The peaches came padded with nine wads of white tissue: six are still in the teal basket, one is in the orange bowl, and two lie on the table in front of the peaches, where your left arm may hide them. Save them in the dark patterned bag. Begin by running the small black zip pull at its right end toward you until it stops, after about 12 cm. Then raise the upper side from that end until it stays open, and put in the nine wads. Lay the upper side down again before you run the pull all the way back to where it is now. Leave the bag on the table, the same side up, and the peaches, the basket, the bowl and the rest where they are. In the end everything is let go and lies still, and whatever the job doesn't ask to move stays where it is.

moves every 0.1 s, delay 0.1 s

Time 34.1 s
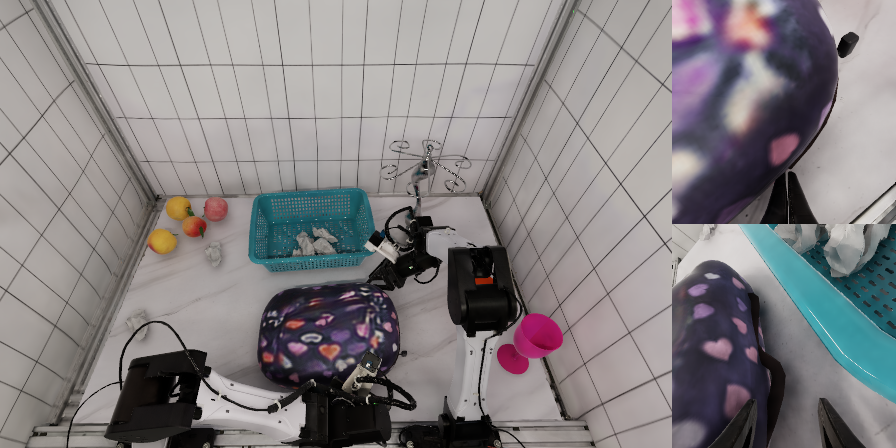C550 R521710373421562496534548581044 L516710309537569562584502446000

R498500486495499499500 L500485515504496496500
R498497485490502500500 L500482515504496496500
R498494484485506501500 L500479514504496496500
R499490482477511502500 L499475513504496497500
R499486480471515503500 L498471513504495497500
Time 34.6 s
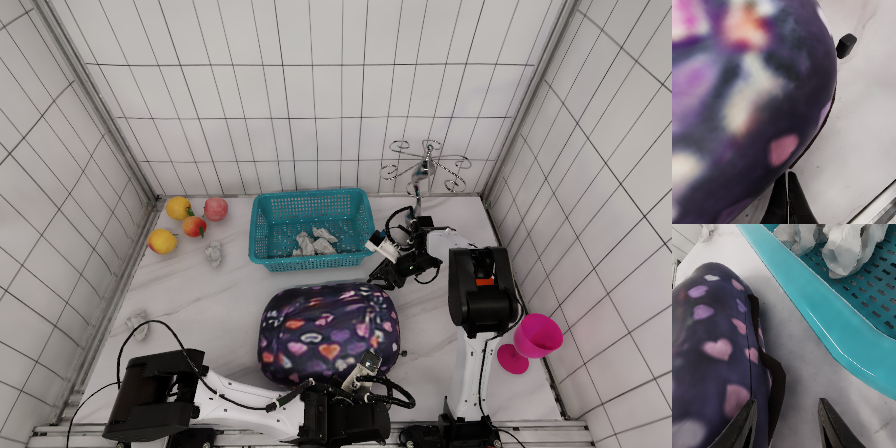C550 R522709373421562497536549579044 L516709309538569561584502446000

R499482476458523505500 L498468512504495497500
R498479472448529506500 L498466512504495497500
R497476469440533507500 L498465511504495497500
R495473467436535507500 L498464511505496497500
R491470466433535508500 L497464510505495497500
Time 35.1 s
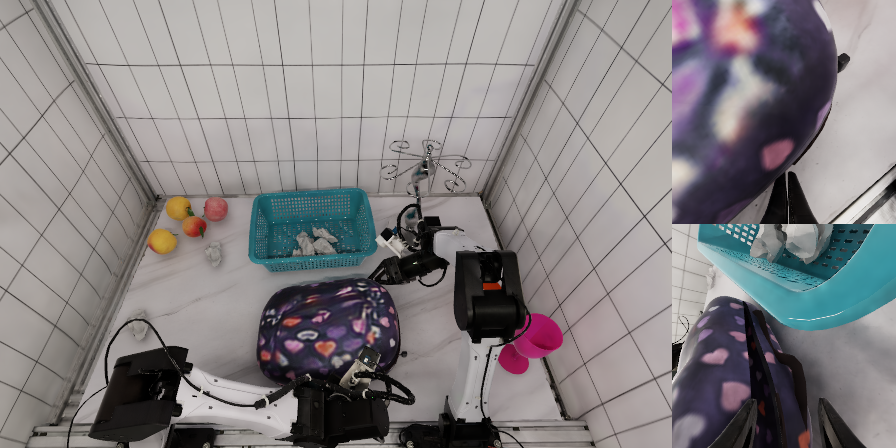C550 R524704371419558498553576538044 L515703309538569561584502446000

R489468466431535508500 L497464510505495496500
R487467468435531508500 L496464510505495496500
R486467471440527508500 L494464511505495496500
R485468474449521508500 L493465511505495497500
R484470477457516508500 L492466512505495497500
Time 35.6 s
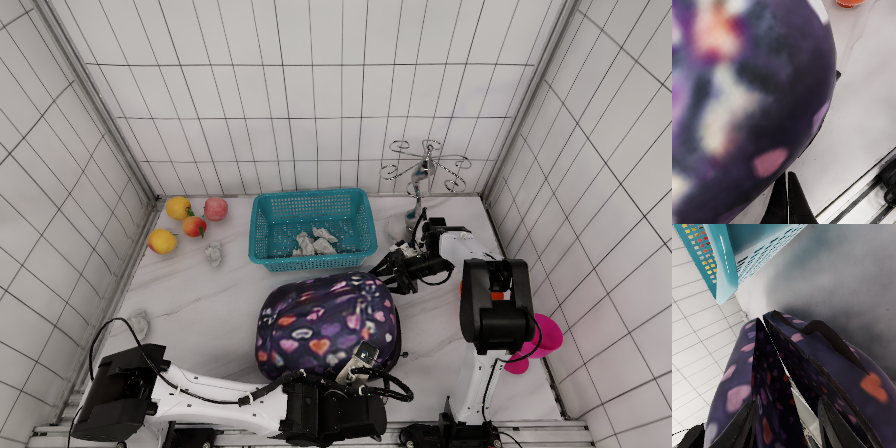C550 R522695365414551497548580464044 L513696308539569561584501445000

R483474481469510508500 L493470512505495497500
R483477483479505508500 L493473511505495497500
R484480490486501507500 L498475504505495498500
R486482495490499507500 L502477497505495498500
R487484497493498506500 L503478489505495498500
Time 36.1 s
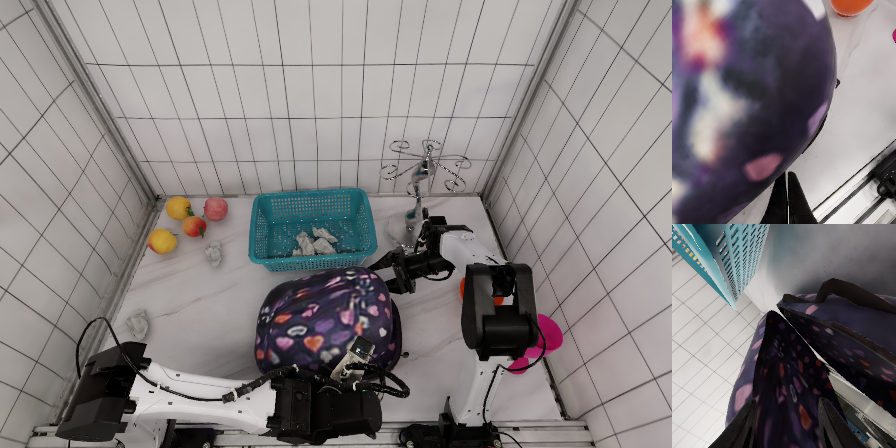C550 R520689363410544495537569438044 L511690308539569562584501446000

R489486500495498504500 L504483481503496498500
R491492501496499503500 L503492477502497500500
R494495504498499502500 L502498477
R495497505 L500501486
R495497505 L499501492
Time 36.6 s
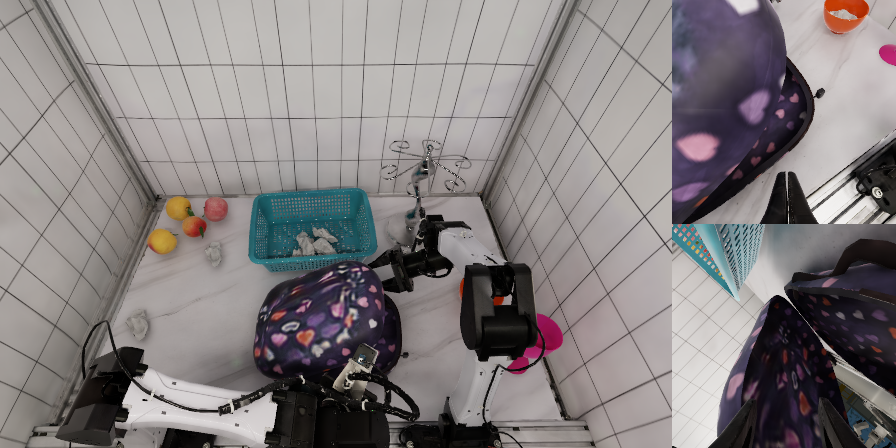C550 R518686361409541492536567435044 L512685303539565565586500449000

R495497505 L500500496
R495498506 L502499496
R495499505 L503499495
R497500503 L502500495
L501501496
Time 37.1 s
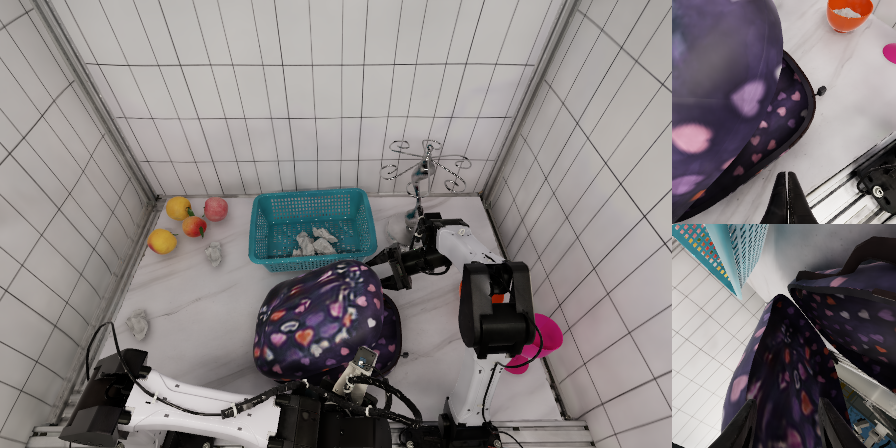C550 R517685362409540492535567435044 L512685302537565566587501450000

hold
hold
hold
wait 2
R497493501502502501507 L494493500500504499500
R494486502505504502507 L488487500500508499500
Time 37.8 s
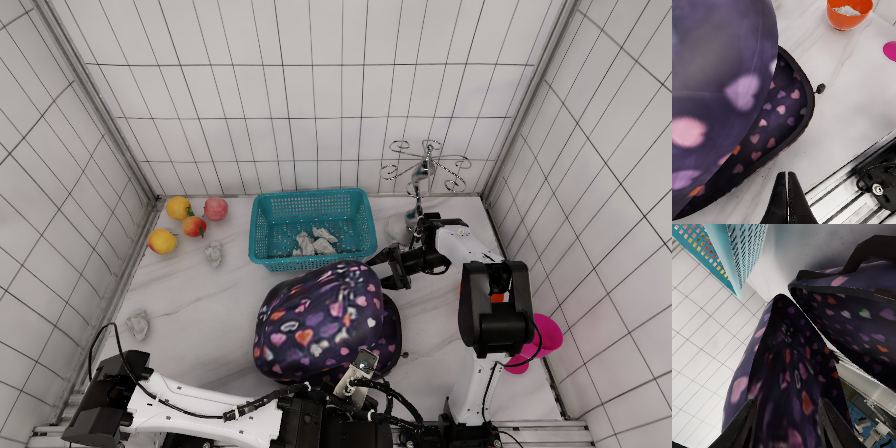C550 R517685362409539492535567434046 L512685302537565566587502450000

R491475503508506504513 L477478500500513499500
R489464501512508505509 L470469500500518498500
R487458501513508506513 L467464498499522498500
R487459502514509506509 L467465498499525499500
R485460502517507506510 L466467498500527500500
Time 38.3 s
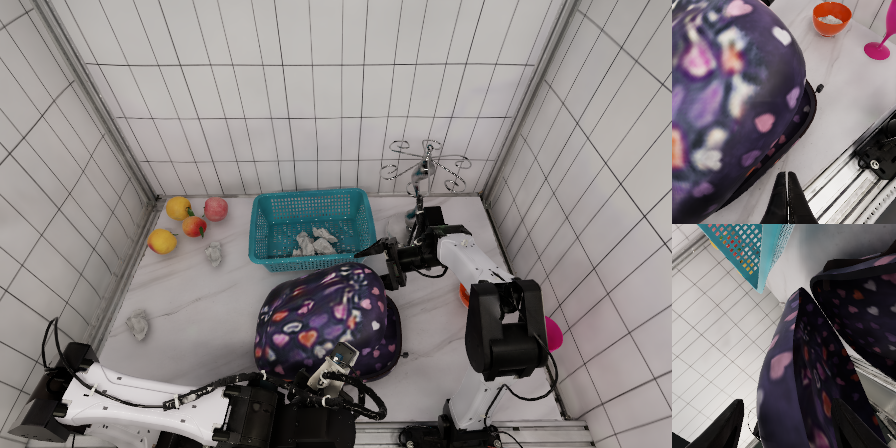C550 R513676362407536501528573438065 L502674302548564560578500438000

R482459499520505505506 L464470496501529501500
R478455496526504504508 L459469494501532502500
R475452494530504503506 L455467493501535504500
R471453494530504501505 L454471495501537504500
R469453497529505500500 L457474495502538504500
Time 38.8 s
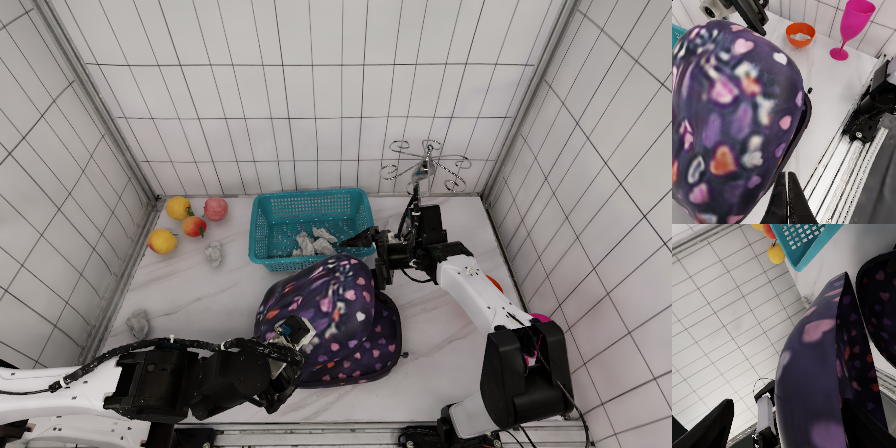C550 R503661358404528509522587456078 L485658305565561545558498419000

R464456499528506498500 L454472504502519503514
R462455500527507498500 L449469510502500501509
R459452501527508497500 L443470523501484499515
R458450503527508498500 L436473538501473498507
R456455503525509497508 L433479548501467499514
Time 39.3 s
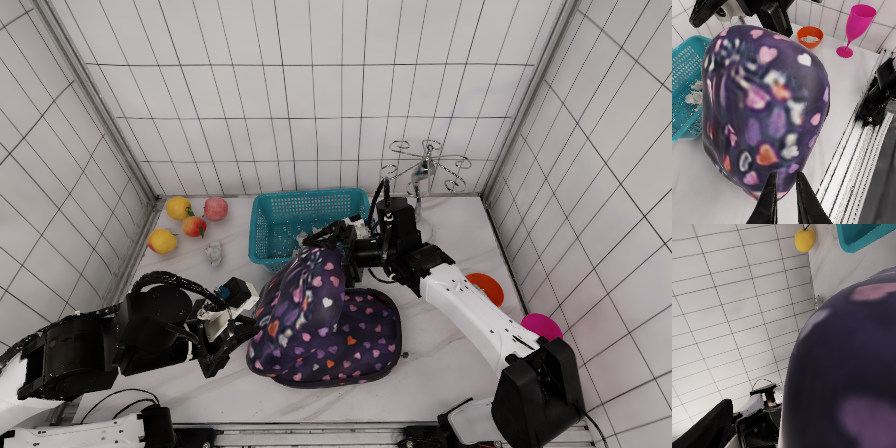C550 R485648351405528511526595481079 L463644315563561548560501420014

R455462505523509496508 L437482546501468498509
R454473508520509494510 L442490542499472499513
R454480509519510493506 L445496541498474499509
R454485510516510494500 L446506541495476500515
R454487510514509495500 L445513542492477500511
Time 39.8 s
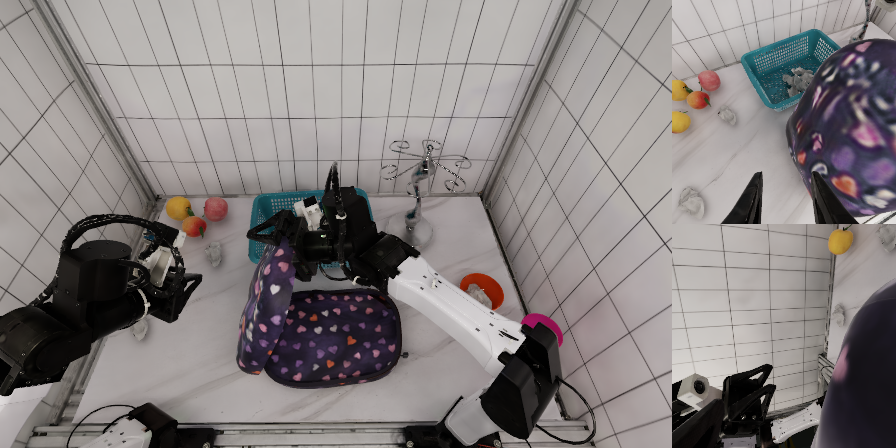C550 R462636346406530516530595502092 L433639336527562574594500465035

R454489512512509496500 L445521544491476500517
R454490512512509496500 L447525546491476500511
R465491512511508497500 L458530549494478499512
R476491512510508498500 L465532553497478499507
R491491514508508499500 L478539556501479497507
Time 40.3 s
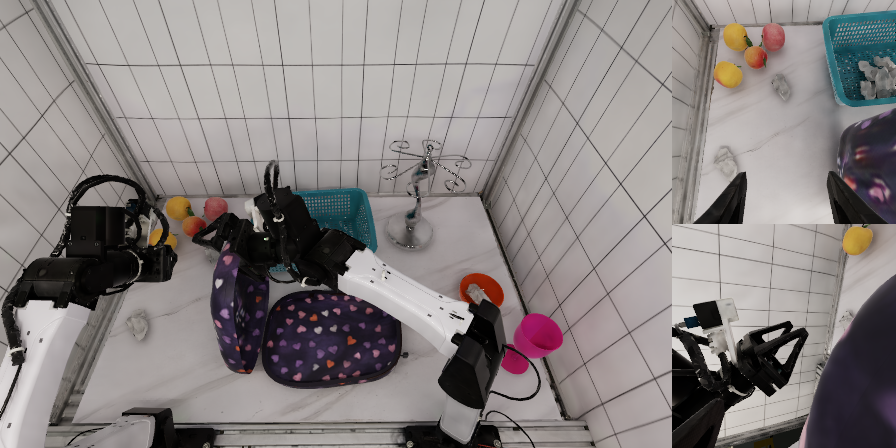C550 R441635344408534518536593509092 L410653354498577564600501502057

R499491514507508500500 L487544557503480495500
R512488513507507501500 L497549560505481494500
R522487511506506501500 L503550563506481494500
R537482509506505502500 L508549563507481494505
R550477505506505502500 L508548561507481494505
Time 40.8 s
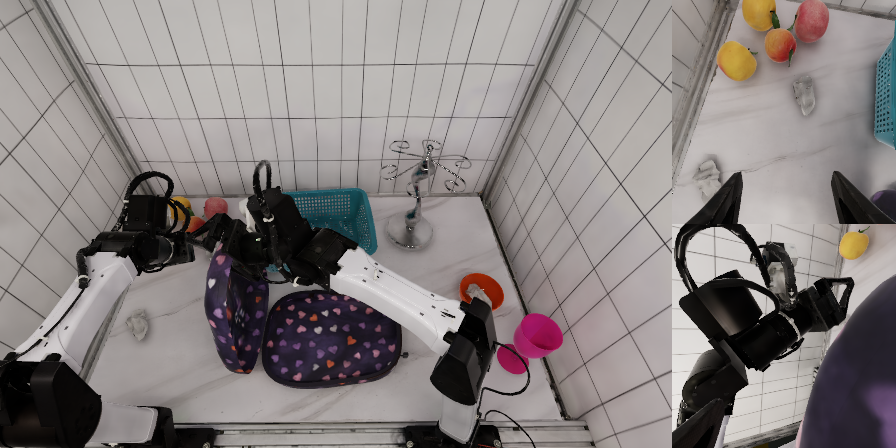C550 R441636345409537520539592509092 L406676375485582555596500527063

R563472504507505503500 L506545558507481493505
R568470502508504504500 L506541557508482493500
R569479501507503503500 L505525549509485494500
R568489503506502502500 L505512540510488495500
R557506512509500493500 L503499526510493496500
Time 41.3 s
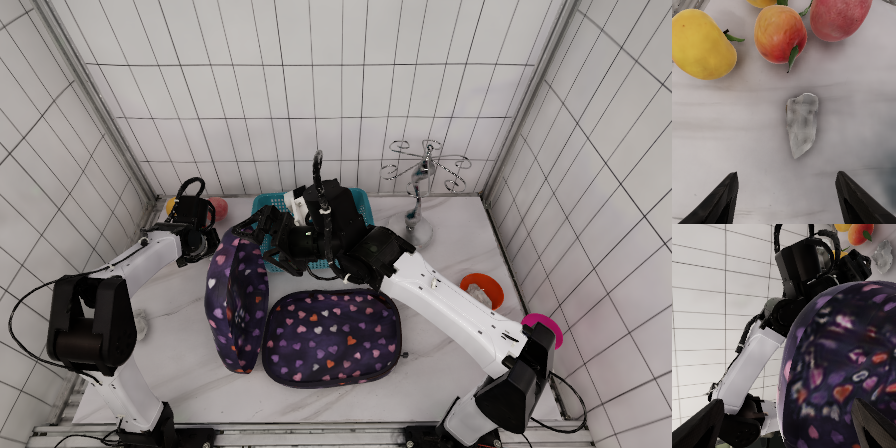C550 R463630345409535524538592509092 L408699392477584549589498546068

R546520519512497485500 L502493517508496497500
R536539532516494474495 L501492511506498498500
R532553543518493466495 L502494508505499498500
R531563552521492461493 L502495507504500498500
R535570554522491457500 L502497506504500498500
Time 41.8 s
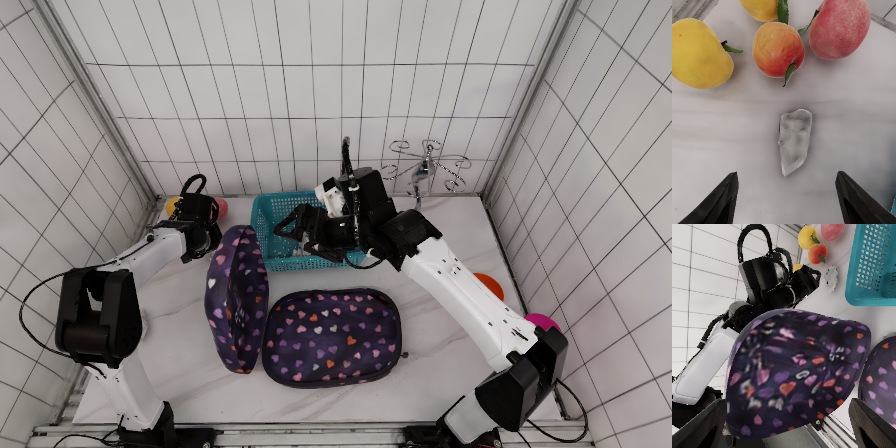C550 R478641356418552524557580520087 L408699396475582552586494551068

R539569555523491455494 L502498505503501499500
R541565558524491454500 L502499503
R543563560525491454494
R545563562525491453495 L501502499
R541550554522493460500 L501502498
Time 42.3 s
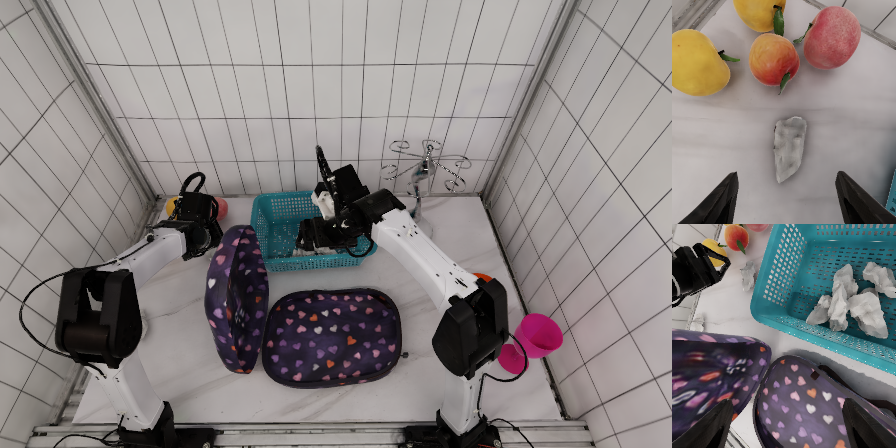C550 R487669375449582528583537542078 L408697398476580555586492551068

R536535546519495468500 L501502497
R527512533516497480500 L501503497
R520497525513499488500 L500502497
R514491520511501493500 L500502498
R512491518509502496500
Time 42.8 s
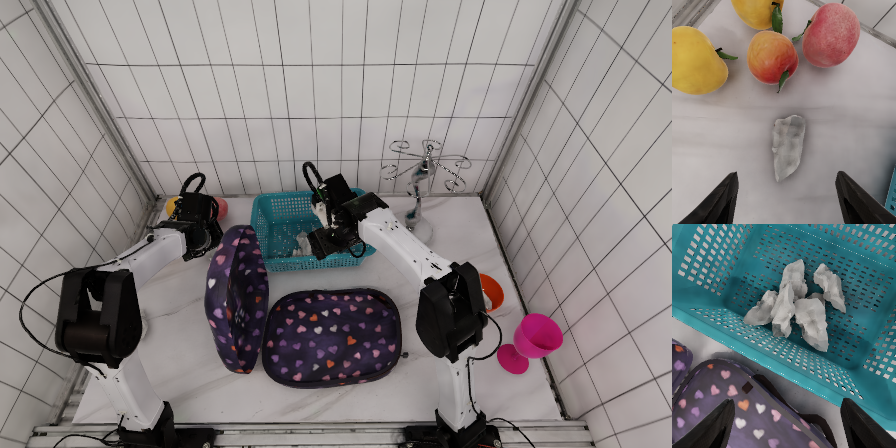C550 R494683383471590534584507553077 L408698398476580555586491550068

R511493516508503497500
R510493515507503497500
R509494513506503498500
R506495509504502499500
R502496505503501500500
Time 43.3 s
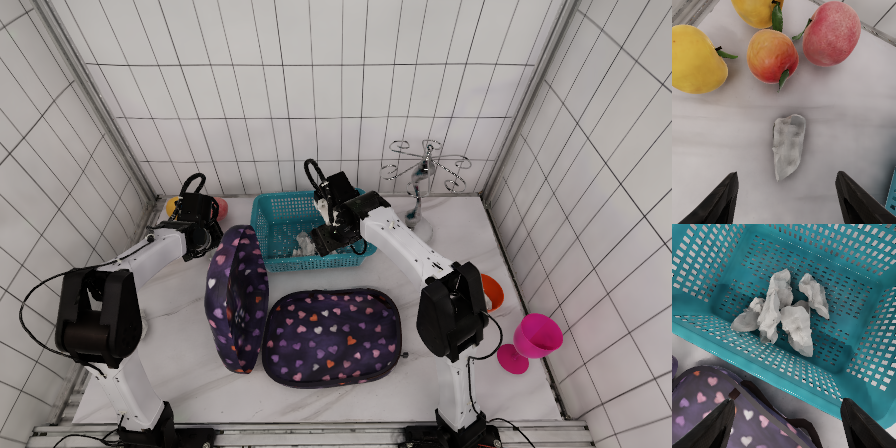C550 R497682387475589539585502552077 L408698398476581554586491550068

R500497502
R499498500
R499498498
R499499498
R499499498
R499499498
R499499498
R499499498
R499499498
R500499498
R500499498
R498505507497502501500 L499512506499503502500
R496510516495504502500 L499525513498506504500
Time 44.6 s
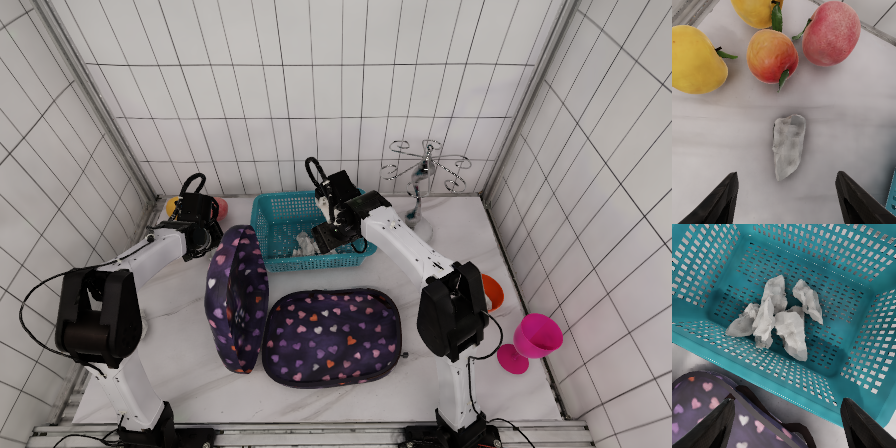C550 R497681388475588541586500551077 L408698398476581554586492550068

R493519528492506504500 L498542520497509506500
R493534535487508505500 L499556524495511507500
R495545532483509505500 L499554519494509505500
R495546527482509505500 L499545514494506502500
R496550513481507502500 L498530511497503500500
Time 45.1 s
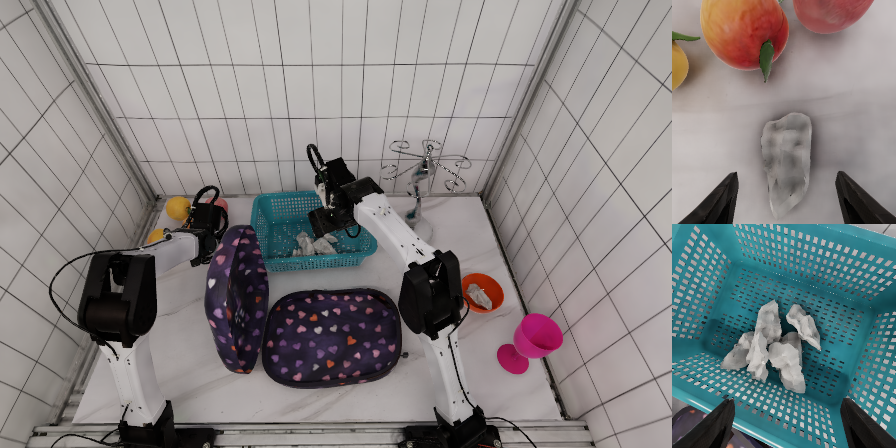C550 R494685402472588539589508545077 L409716402477584549592502540068

R497555503480505499500 L498521512499501500500
R500566491478503495500 L499512513
R503575483477502492500 L499508513503500499500
R506570481479502492500 L499508509
R505560483483502494500 L498508507
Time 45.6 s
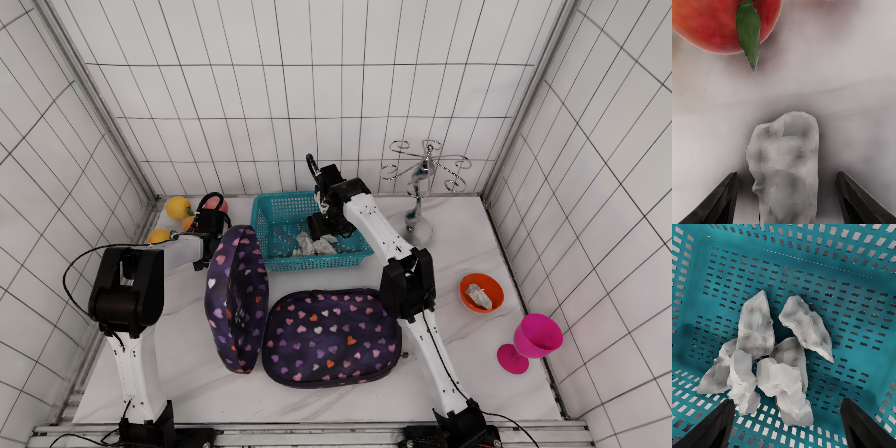C550 R492703406476594524591513539077 L409722403477585547592503538068

R503540489489502496500 L498508505
R502528492493501498500 L498507504
R502523493494501499500 L498508504
R502523493494501499500 L498508504
R501518493495501499500 L498507503
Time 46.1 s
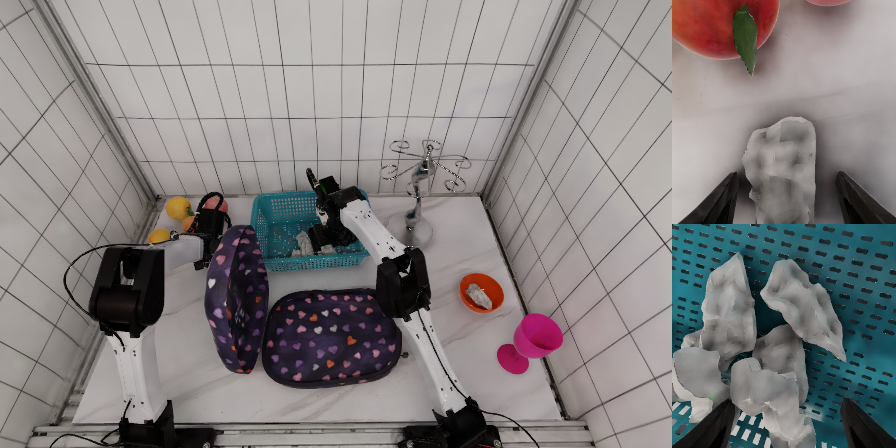C550 R493712403480596517592513537077 L409722404478584549592502538068

R500515494496501499500 L499507501
R501514494495501499500 L499507498
R501512495496501500500 L499507496
R501511496496501500500 L500507495497500500500
R500511495496500499500 L500506495497500500500
